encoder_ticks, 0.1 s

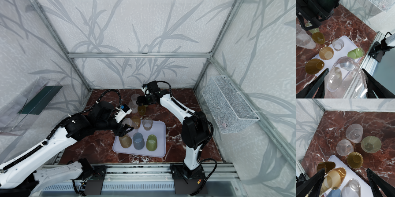R joints 29 110 95 -37 -18 13, 423 -21 189, 36 55 -75, 44 -81 -38, 94. L joints -43 66 67 -47 14 -3, 203 52 264, 30 -64 -71, -76 -60 22, 71. Camera -48 -59 799, 64 0 -77, 0 -100 0
2373,3304,3133,1627,1845,2201,94,1554,2802,2809,1516,2211,2013,71

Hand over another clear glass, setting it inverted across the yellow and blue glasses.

2405,3388,3217,1487,1950,2112,95,1468,2815,2835,1448,2083,2049,56
